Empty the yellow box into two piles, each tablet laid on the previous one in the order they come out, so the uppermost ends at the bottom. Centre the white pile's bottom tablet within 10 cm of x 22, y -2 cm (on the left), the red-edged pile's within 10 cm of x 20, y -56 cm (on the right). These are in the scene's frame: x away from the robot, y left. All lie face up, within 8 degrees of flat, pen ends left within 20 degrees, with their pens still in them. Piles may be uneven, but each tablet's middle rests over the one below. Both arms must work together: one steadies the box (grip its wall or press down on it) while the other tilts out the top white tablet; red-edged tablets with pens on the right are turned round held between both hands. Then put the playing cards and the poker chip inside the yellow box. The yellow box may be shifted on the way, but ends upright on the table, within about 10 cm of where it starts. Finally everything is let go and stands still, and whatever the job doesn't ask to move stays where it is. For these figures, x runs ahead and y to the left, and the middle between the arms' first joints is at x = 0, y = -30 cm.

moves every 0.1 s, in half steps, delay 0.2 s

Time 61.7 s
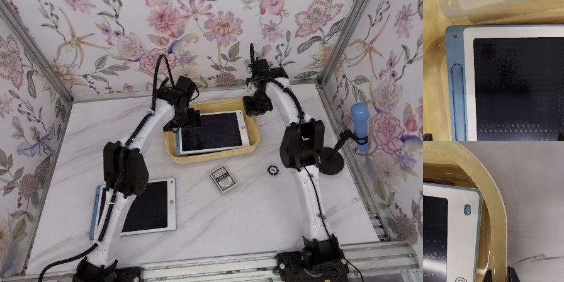C557 R533698410485597519597511522008 L467696397502595531599495510089

R505526492494500497492 L502514498496502498500
R505524492494500497492 L500526498
R505526492494500497492 L502536498
R507526493494500497492 L502532500
R505524492494500497492 L503518506500502498500
R505524492494500497492 L505512510
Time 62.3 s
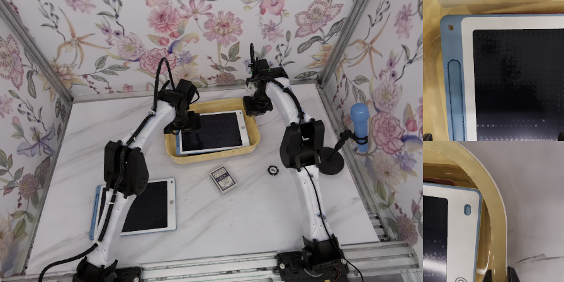C557 R533698410485597519597511522008 L467701395501596527599496510089

R505526492494500497492 L503518508500502498500
R505524492494500497492 L501524506
R505524492494500497492 L502526504
R507524493494500497492 L502532504496500498500
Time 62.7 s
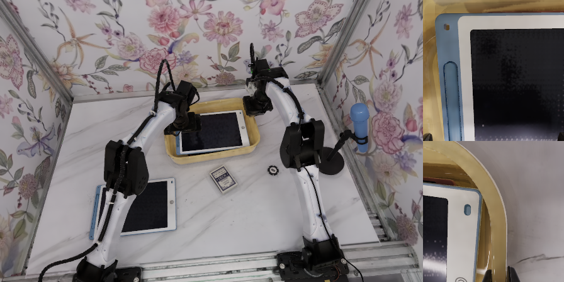C557 R533698410485597519597511522008 L467701396502596529599495510089

R505524492494500497492 L502530502
R505524492494500497492 L502524502
R505524492494500497492 L502516504
R505526492494500497492 L500516504
